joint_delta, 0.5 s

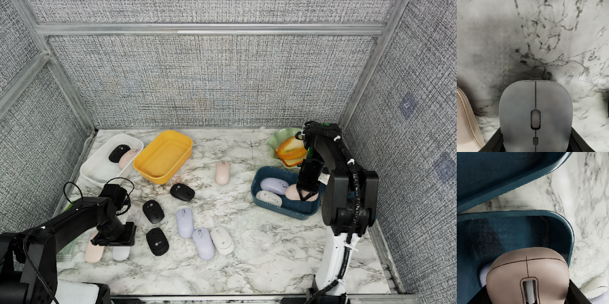R joints -3 117 100 -85 -2 107, 341 -314 108, -20 5 -98, -92 35 20, 58. L joints -3 82 39 -47 0 -3, 201 296 21, 0 1 -100, 0 -100 -1, 55. Camera -124 -49 880, 64 -1 -77, -1 -100 0

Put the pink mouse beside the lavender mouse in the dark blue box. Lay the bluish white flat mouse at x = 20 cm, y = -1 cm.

R497478485514489515484 L503499499501509505485
